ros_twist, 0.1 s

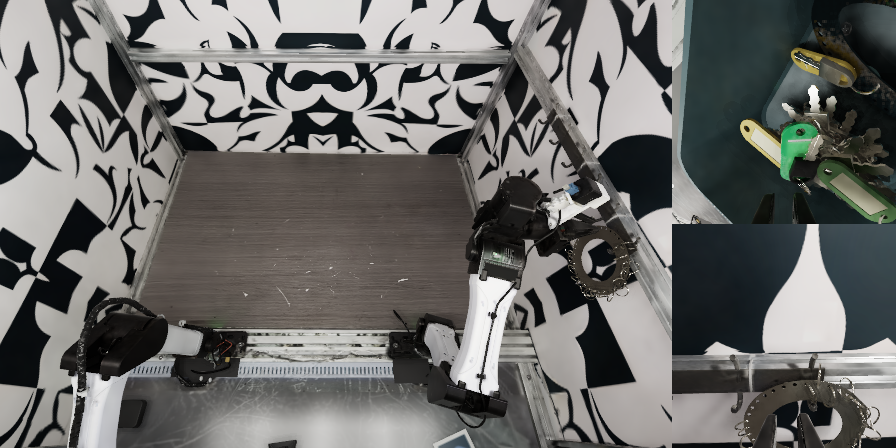R 115 -504 477, -3 -100 0, -100 3 2, 13. L -336 267 91, -16 -46 -87, 43 76 -48, 12. Camera -189 -33 964, 53 -2 -85, 0 -100 2

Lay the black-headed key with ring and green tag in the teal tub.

right_twist: {linear: {x: -0.004, y: 0.085, z: 0.015}, angular: {x: -0.03, y: -0.05, z: 0.49}}
right_gripper: {position: 0.014}
left_twist: {linear: {x: 0.009, y: 0.031, z: 0.086}, angular: {x: 0.00, y: 0.00, z: 0.00}}
left_gripper: {position: 0.011}
